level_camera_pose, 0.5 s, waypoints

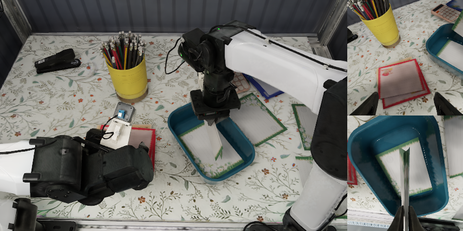R 86 563 380, 1 100 -1, 99 -1 17, 6. L -119 531 305, 12 58 81, 94 19 -28, 74. Camera 704, -1 82 58, 100 2 0
R521641345501600499599499517006 L470633326512558581594519472074

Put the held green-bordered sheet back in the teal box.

R521643344502600499592499539000 L458635334517566573588523458075
